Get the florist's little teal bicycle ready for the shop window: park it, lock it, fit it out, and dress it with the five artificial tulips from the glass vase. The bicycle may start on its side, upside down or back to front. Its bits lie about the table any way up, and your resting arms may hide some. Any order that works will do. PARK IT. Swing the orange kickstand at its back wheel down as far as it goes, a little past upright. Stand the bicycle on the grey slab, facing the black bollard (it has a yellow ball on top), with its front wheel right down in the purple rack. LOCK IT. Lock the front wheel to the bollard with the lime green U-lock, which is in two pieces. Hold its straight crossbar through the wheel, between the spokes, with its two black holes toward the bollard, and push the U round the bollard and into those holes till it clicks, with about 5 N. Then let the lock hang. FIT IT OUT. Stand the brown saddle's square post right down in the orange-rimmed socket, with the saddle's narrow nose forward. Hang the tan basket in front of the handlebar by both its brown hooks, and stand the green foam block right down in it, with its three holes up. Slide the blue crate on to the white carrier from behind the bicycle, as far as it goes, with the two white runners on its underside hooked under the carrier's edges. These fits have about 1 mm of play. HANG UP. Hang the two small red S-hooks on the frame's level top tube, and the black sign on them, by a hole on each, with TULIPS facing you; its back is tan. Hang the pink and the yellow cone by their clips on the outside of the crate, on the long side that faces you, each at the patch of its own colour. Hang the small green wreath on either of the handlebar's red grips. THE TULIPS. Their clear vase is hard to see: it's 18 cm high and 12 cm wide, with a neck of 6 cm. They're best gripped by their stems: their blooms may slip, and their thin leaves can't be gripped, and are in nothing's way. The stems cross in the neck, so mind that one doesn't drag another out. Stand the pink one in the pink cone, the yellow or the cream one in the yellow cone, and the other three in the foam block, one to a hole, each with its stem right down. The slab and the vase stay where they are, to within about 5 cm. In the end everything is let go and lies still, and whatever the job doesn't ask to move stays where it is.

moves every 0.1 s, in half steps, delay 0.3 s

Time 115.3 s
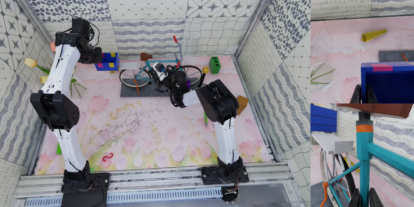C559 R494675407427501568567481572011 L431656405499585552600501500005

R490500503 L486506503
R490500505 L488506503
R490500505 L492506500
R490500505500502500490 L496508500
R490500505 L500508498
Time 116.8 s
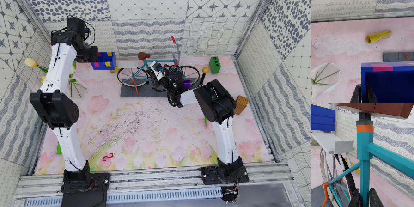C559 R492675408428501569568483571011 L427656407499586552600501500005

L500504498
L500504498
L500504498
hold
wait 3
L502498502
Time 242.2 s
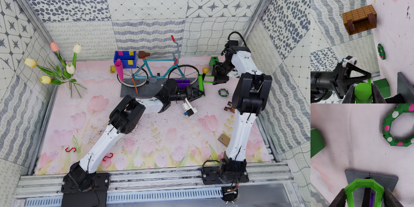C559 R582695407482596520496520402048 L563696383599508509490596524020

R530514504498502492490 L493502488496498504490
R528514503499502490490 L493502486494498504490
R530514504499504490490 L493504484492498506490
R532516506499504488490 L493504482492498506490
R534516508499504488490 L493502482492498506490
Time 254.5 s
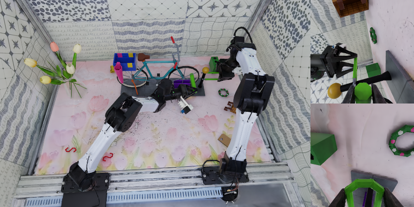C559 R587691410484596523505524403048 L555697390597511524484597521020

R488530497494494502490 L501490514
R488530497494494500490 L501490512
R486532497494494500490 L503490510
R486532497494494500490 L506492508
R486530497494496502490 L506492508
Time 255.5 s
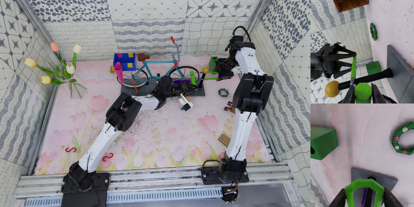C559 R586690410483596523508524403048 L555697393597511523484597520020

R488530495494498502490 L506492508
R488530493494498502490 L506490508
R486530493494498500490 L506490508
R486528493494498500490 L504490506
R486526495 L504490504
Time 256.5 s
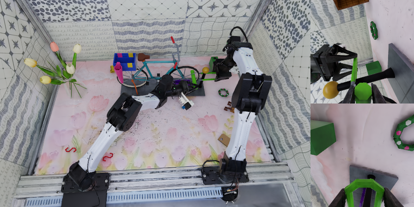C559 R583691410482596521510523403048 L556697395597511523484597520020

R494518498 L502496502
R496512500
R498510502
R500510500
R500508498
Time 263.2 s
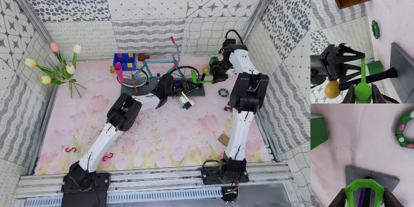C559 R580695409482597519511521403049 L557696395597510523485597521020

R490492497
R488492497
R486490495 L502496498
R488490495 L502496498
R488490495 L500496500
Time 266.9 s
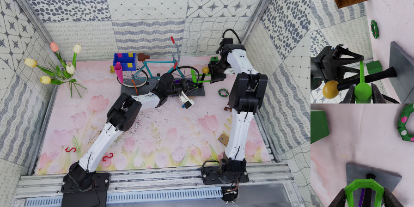C559 R578694409484597520510522403049 L557696396597511523484597520020

R482500497 L508500500
R482500495 L506500500
R480502495 L504500498
R480502493 L504500498
R484504495 L502502498
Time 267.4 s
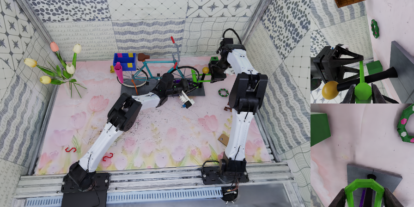C559 R578694409485597521509522403049 L557696397597511523484597520020

R490504497
R490502495
R490502495
R490502495
R490502497
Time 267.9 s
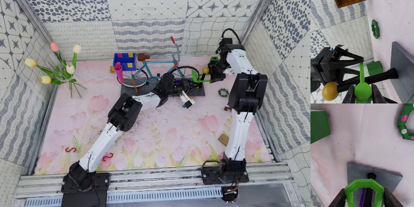C559 R577694409485597521509522403049 L558696397597511523484597520020

R490502497
R492502498
R492500498
R492502498
R492502498
R492502498
R492502498
R492502498
R492500498
R494502498
R494500498
R494500498
R494500498
R498502498 L498500498
R502502498 L494500498
L494500498500502500516
L494500498500502500516
L494500494500502500515
R504502502 L494504492
R504502502 L493508488
R504502502 L493510484
R504502502 L491512482496498506500
R504502502 L489504483496498504500
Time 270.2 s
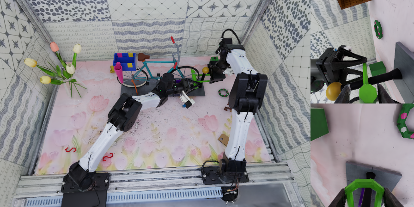C559 R577694409484597520509522403049 L558695396597508521487596523035

R504502502 L489490487
R504502502 L489478489
R504502502 L487478483
R504502502 L487478477
R504502502 L489478477
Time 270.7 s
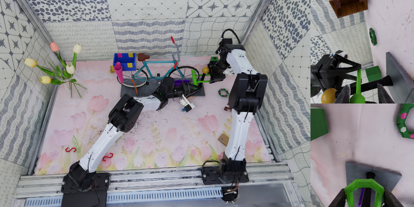C559 R577694409484597520509522403049 L558699392598510520486597521035

R504502502 L489474483500494500500
R504502502 L489472489502492500500
R504502502 L486474491500492500500
R504502502 L484476493500492500500
R504502502 L486476491500492500500
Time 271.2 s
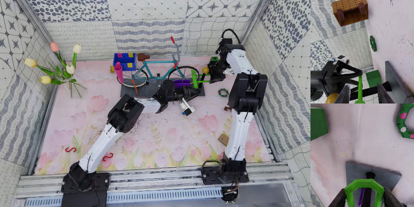C559 R577694409484597520509522403049 L558700386598511518486597521035

R504502502 L486478495500492502500
R504502502 L488476501500492502500
R504502502 L488476505500492500500
R504502502 L486478509500492500500
R504502502 L486482509498492502500
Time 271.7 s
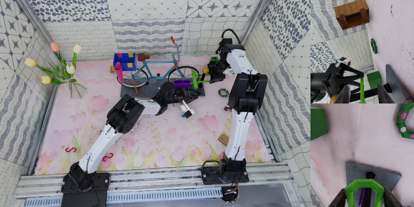C559 R577694409484597520509521403049 L558699383598511518486597521035

R504502502 L486484507498494502500
R504502502 L488484507498494502500
R504502502 L490490507
R504502502 L492502506
R504502502 L494512504
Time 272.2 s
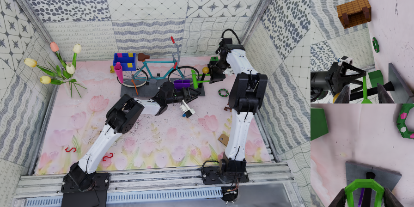C559 R577694409484597520509521403049 L558697383598510520486596522035

R504502502 L498516502
R504502502 L498512500
R504502502 L500508500
R504502502 L500506500
R504502502 L500506500
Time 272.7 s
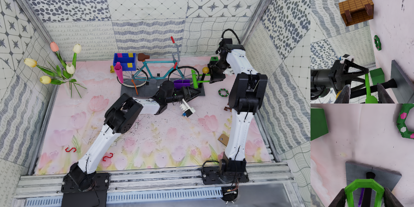C559 R577694409484597520509521403049 L557695383597511521485596521035

R504502502 L500504498
R504502502 L500504500
R504502502 L500504500
R504502502 L500504500
R504502502 L500504500
R504502502 L500504500
R504502502
R504502502
R502508502498500506490
R502514502495500512490
R500520502493500516490
R500524508493498518490
R501532512493500518490
R503536512493500518490
R507540514493500516490
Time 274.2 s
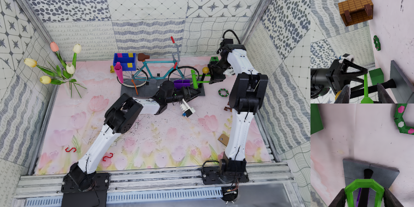C559 R576694407478596517509519402049 L557696383597511521485597521035

R509546514491500516490
R513550515491500514490
R515554517491502514490
R519550517496502506490
R521546517496502506490
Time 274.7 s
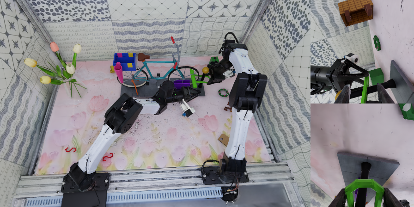C559 R573695406464593511508514401049 L557696383597511521485597521035

R529534518498504504490
R537526518
R539528518500506502490
R543530518498506502490
R545530518500506500490
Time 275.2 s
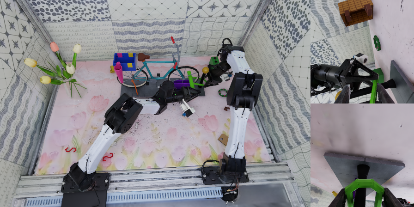C559 R568700406453588503510509401049 L557696383597511521485597521035

R549528519502508496490
R555526519505510490490
R555526519505510490490
R555526519505510490490
R555526519505510488490
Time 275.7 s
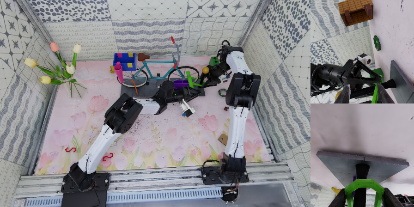C559 R567701405447585500511507401049 L557695383597511521485597521035

R551526519503508488490
R545524518503508490490
R539520516503506490490
R525504513507504490490
R509496512506500492490
R500492508504500496490
R500492504
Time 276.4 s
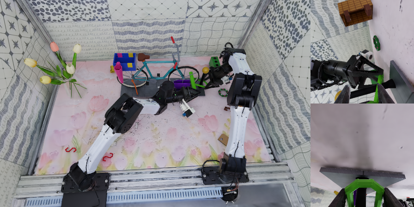C559 R572705406449586501507505400049 L557696383597511521485597521035

R500492504
R498492502
R498494502
R498494500
R498494500
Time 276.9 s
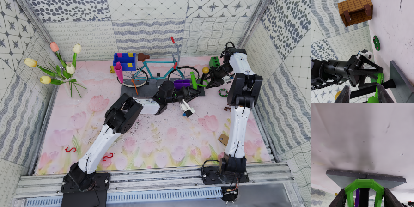C559 R573705407451587503507507401049 L557696383597511521485597521035

R498494500
R496494500
R498494500
R498494500
R498494500
R498494500502498500519
R498494500500498500519
R498494500502498500517
R498494500
R498498496
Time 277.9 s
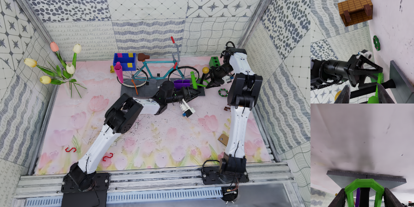C559 R574705408451587503507507400058 L557696383597511521485597521035

R498500496
R502492496
R506484494
R512476495
R518468495
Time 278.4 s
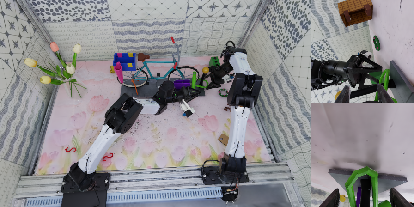C559 R573705408451587504507508401066 L557696383597511521485597521035

R528452493
R535444486
R533462484
R525480483494502502500
R513500485492500502500
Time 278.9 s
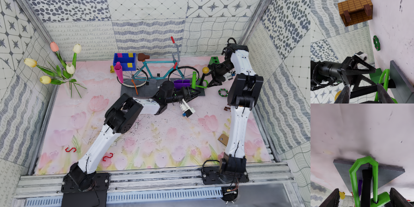C559 R574699408451587504509510401066 L557696383597511521485597521035

R507506488492500502500
R506508494
R506514494
R506520494
R506520496
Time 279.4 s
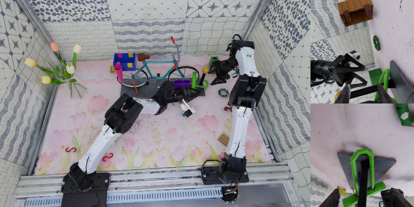C559 R577693407451587505508510401066 L557696383597511521485597521035

R506518496
R504516498
R502510500
R500504500
hold
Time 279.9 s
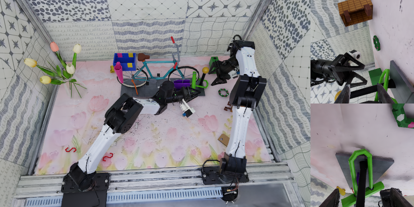C559 R578694406451587503508508401066 L557696383597511521485597521035

hold
hold
R506486496514492495500 L488492491
R514470491526482491500 L475484483
R519454485539474486500 L461480472496496502500
R524422495555470481500 L451456469496492500500
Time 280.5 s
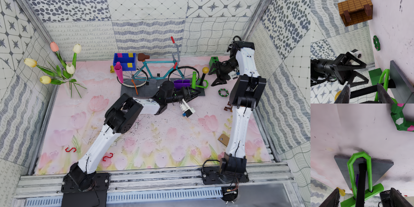C559 R578695406451587502508507401066 L557696383597511521485597521035

R524408501563468479500 L445426471494480498505
R518412501565466477500 L441414471490470497505
R512424499561466477500 L438426469484464501507
R508434492559466477500 L436444467480460503505
R504434492557466477500 L438460459476460505506
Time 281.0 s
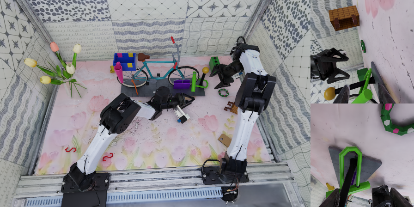C559 R580691399454588509523522405066 L548702377595520525477597511038

R501432490559466475500 L436472457472458509500
R497428488559466475500 L432476458470456508500
R493428486559464475500 L430478460467456510500
R485426483559464475500 L426484458467456510500
R481428483557464475500 L424490456465456512500
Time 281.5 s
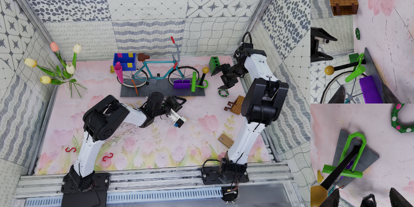C559 R579682393459588524544542421066 L535697368585531543470595490047

R475428479557464475500 L420496452465456512500
R469428476557464475500 L420500450465456514500
R463430474557464475500 L419504448465456514500
R461430472557464475500 L417506446463456516500
R459428474557464475500 L413510443463456516500
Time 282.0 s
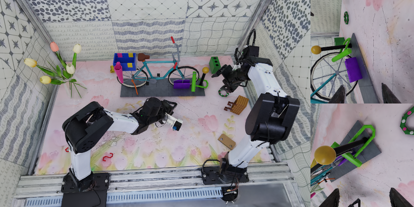C559 R577673385462584539563554445066 L522695360569547555469588464047

R457428472557464475500 L409510443461456516500
R455428470557464475500 L407514439461456518500
R454428468557466477500 L407516437461456518500
R452428467557466477500 L405518433461456518500
R452426467557468477500 L405516433461456518500
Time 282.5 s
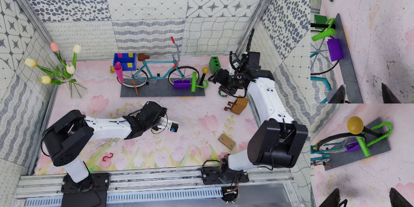C559 R569664376462576552579556475066 L510695351550563559476576439047

R452426465557468477500 L405512435463456518500
R452426465557470479500 L407506435463456518500
R452426465559470479500 L411500437465458518500
R452426465559470481500 L413494437465458516500
R452424467559472481500 L411494435465458516500
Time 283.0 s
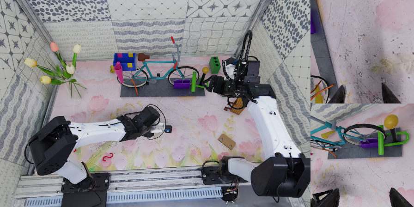C559 R559654366458566562587549508066 L495698340528581552487557419047

R453420470559474483500 L409494433465458516500
R455418472561474483500 L409494431465458516500
R459416472561476485500 L409494431463458516500
R473434485549484490500 L409492429463458516500
R486452495536492496500 L409492429461456516500
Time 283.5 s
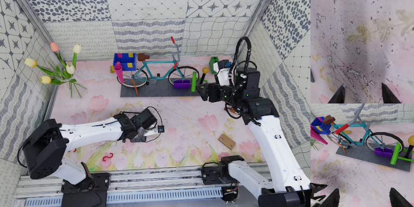C559 R549644357450552569587533538066 L481699331507592539505539408047

R498468506524500499500 L410492427461458516500
R498476506518500501500 L412490425461458514500
R498474506518500501500 L435488441471470511500
R496474504518500503500 L439488441471474511500
R498474504516500503500 L441492443471476511500
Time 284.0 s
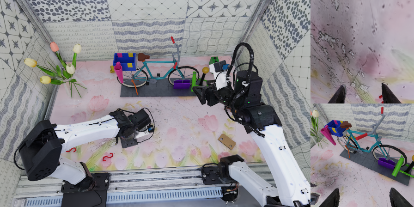C559 R546638354446544572584521550066 L468700321490598519527521406047

R498476502514500503500 L439492443471476511500
R500482504510500503500 L451492449478482509500
R500492504 L455492450480486509500
L454494452480488509500
L454494454480488509500
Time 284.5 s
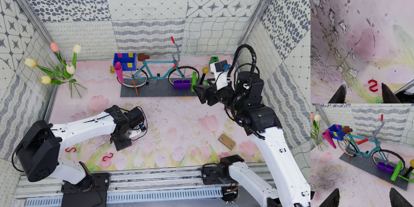C559 R545635354446539575584517551066 L460700316484599504543511410047

R500504498 L456494454482488507500
R500504498 L460492454482490507500
R500504498 L460492456484490507500
R500504498 L462492456484492507500
R500504498 L462492458484492507500
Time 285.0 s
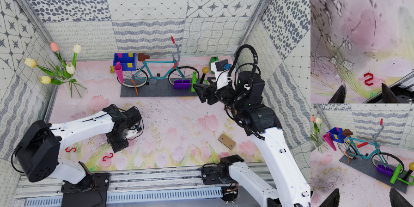C559 R545634355446537576584517552066 L456700313482598496550506413047

L468490460486496505500
L472490465488498505500
L476490467488500505500
L478490467490500505500
L478490469490500505500
